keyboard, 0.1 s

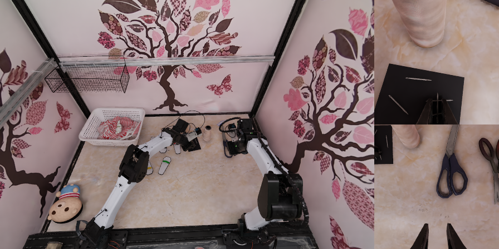R 233 756 493, -9 91 40, 97 0 23, 26. L 31 878 602, 56 80 23, 40 -1 -91, 14. Camera 894, 0 75 66, 100 0 0

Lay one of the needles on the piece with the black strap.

L> w1 x14
